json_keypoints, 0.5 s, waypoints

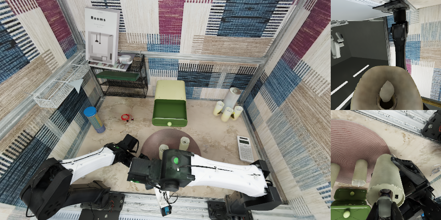R 67 48 251, 29 23 -93, -35 93 12, 16. L 90 69 164, -43 -90 -7, 89 -44 13, 52. Camera -99 6 817, 66 3 -75, 7 -100 1
{"right": {"points": [32.4, 20.2, 362.9, 73.1, 31.1, 249.1, 60.3, 64.9, 253.5]}, "left": {"points": [142.5, 177.1, 172.6, 122.5, 53.5, 168.9, 58.5, 85.1, 159.6]}}

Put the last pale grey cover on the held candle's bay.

{"right": {"points": [32.7, 22.7, 358.0, 70.5, 41.7, 245.3, 63.4, 60.2, 247.8]}, "left": {"points": [142.2, 177.3, 172.1, 104.9, 62.4, 166.2, 76.9, 75.9, 162.0]}}
